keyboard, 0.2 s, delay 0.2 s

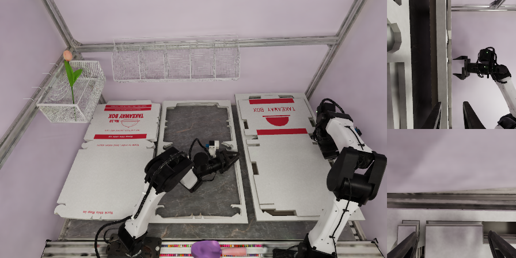R 561 777 471, 50 86 2, 2 1 -100, 87. L 163 798 453, 93 0 37, -1 -100 0, 29. Camera 876, -3 79 61, 100 3 0

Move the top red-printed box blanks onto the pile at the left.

R> d1 s1
